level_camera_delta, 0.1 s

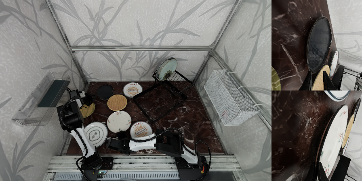R -109 871 310, -21 62 76, -20 -79 59, 6. L -363 825 608, 42 54 73, 36 -83 41, 19. Camera 897, 0 77 64, 100 0 0

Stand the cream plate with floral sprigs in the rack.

R514446499510507506494 L500500500500500500499
